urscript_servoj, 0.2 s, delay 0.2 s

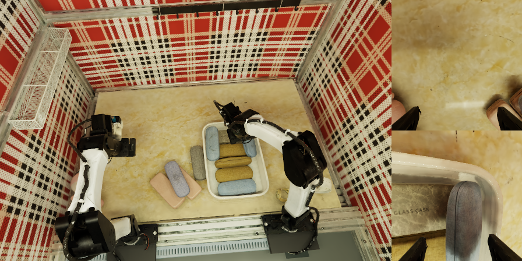R joints 28 108 78 -51 24 20, 367 -184 85, 32 -29 -90, 5 -95 32, 69. L joints 6 74 64 -56 3 7, 299 324 176, 40 -3 -92, -5 -100 1, 89. Camera -115 46 977, 51 -2 -86, -7 -100 -2
servoj([0.4870, 1.8875, 1.3679, -0.8902, 0.4244, 0.3453]) # right
rq_move(63) # right
servoj([0.0995, 1.2941, 1.1118, -0.9712, 0.0593, 0.1282]) # left
rq_move(10) # left

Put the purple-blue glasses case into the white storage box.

servoj([0.5080, 1.8973, 1.4627, -1.0159, 0.4495, 0.3656]) # right
rq_move(67) # right
